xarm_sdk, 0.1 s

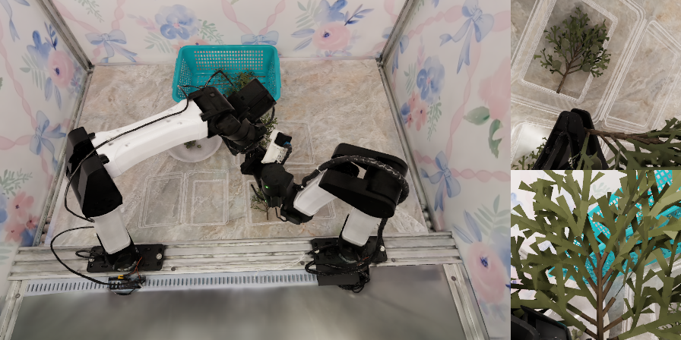R 278 -44 137, 94 33 -8, 21 -74 -64, 7. L 264 -48 182, 36 -26 -90, 41 -82 40, 25. Camera -169 -39 838, 46 -2 -89, -4 -100 0
right.set_servo_cartesian([278.4, -43.7, 136.9, -97.5, -50.1, -64.9])
right.set_gripper_position(61)
left.set_servo_cartesian([263.7, -48.5, 181.7, 156.0, -10.8, 31.3])
left.set_gripper_position(226)

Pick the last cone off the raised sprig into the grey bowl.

right.set_servo_cartesian([278.5, -43.6, 136.9, -97.6, -50.1, -64.9])
right.set_gripper_position(0)
left.set_servo_cartesian([266.0, -42.0, 173.4, 157.6, -11.7, 31.2])
left.set_gripper_position(219)
